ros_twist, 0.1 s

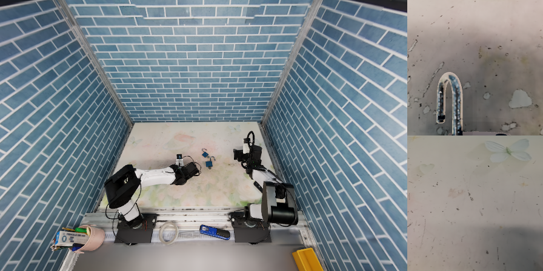R 382 -305 126, 86 15 -48, 14 -99 -6, 86. L 273 98 62, 63 23 -74, 17 -97 -16, 37. Camera -139 -59 903, 64 0 -77, -1 -100 -1

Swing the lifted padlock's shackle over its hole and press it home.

right_twist: {linear: {x: 0.001, y: 0.170, z: 0.109}, angular: {x: 0.18, y: 0.19, z: 1.02}}
right_gripper: {position: 0.083}
left_twist: {linear: {x: 0.053, y: -0.036, z: 0.060}, angular: {x: 0.44, y: -0.50, z: -0.77}}
left_gripper: {position: 0.000}
